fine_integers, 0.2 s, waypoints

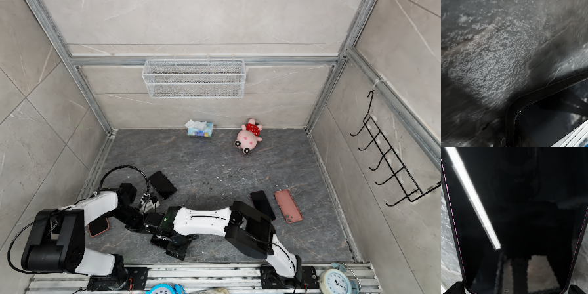R 109 78 25, -1 -2 -100, 94 -33 0, 72. L 161 215 22, -19 -51 -84, -26 -80 54, 12. Camera -117 -57 888, 64 -1 -77, -1 -100 0
10863,7845,2470,25540,18151,-227,7191,16101,21494,2187,25439,-4077,-1455,1215

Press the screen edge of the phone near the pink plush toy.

10710,7181,968,25333,18004,-794,7156,15847,21317,2061,25399,-4251,-1555,1108
